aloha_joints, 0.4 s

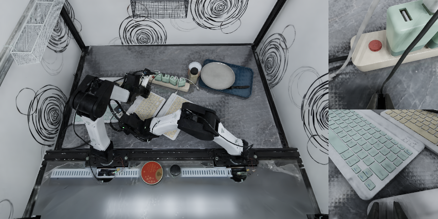R joints 74 134 84 13 22 16, 202 247 20, 55 61 -57, 75 -66 1, 21. L joints -24 108 45 24 11 7, 405 124 20, 64 -40 -66, -53 -85 0, 9. Camera -168 28 854, 45 0 -89, -1 -100 -1
[-0.419, 1.891, 0.788, 0.424, 0.198, 0.127, 0.09, 1.298, 2.332, 1.461, 0.232, 0.392, 0.283, 0.22]

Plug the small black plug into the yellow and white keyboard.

[-0.421, 1.903, 0.792, 0.379, 0.184, 0.126, 0.00, 1.296, 2.332, 1.458, 0.229, 0.391, 0.295, 0.24]
